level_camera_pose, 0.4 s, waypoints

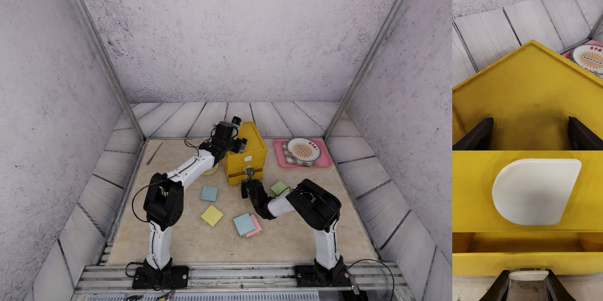R 107 844 533, -19 44 88, 98 -2 22, 36. L 52 648 646, 43 47 77, 87 1 -49, 78. Camera 884, 0 75 66, 100 0 0
R527711383481544588598498522036 L513662411543547577587501451078

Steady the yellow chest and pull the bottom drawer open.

R532711361484559579598499520024 L513665411542552575587501451077
